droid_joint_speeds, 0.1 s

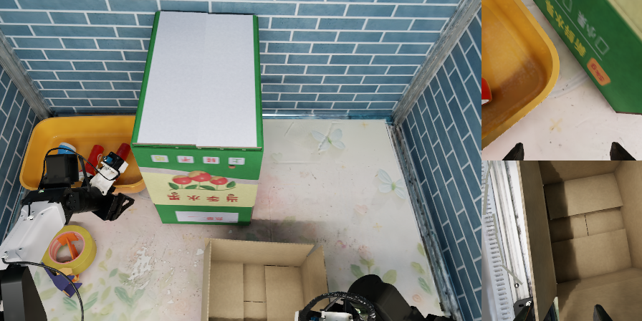R joints 45 40 60 -80 -14 -30, 72 -172 233, 15 51 -85, 98 -20 6, 45. L joints 6 98 66 -29 28 32, 408 268 115, 46 -42 -78, -58 -81 9, 64. Camera -5 5 963, 52 -5 -85, -2 -100 4

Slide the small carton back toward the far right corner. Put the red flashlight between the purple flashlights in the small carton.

[1.06, 0.07, -0.23, 0.27, 0.24, 0.11, 0.46, -0.12, 0.89, 1.56, -0.90, -0.87, -0.46, 0.35]
